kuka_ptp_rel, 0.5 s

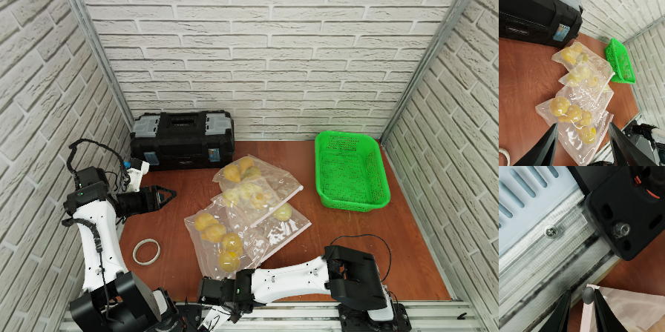R joints 87 119 80 -33 3 -56, 37 146 18, 7 31 -95, 61 74 29, 27. L joints 30 72 68 -69 55 22, 274 305 254, 56 -62 -56, -22 -76 61, 59. Camera -127 67 883, 63 -1 -78, -1 -100 0

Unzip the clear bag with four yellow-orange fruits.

R: PTP_REL {A1 -0.02, A2 0.05, A3 0.01, A4 0.15, A5 -0.04, A6 0.02}
R: GRIP(15.3)
L: GRIP(59.0)
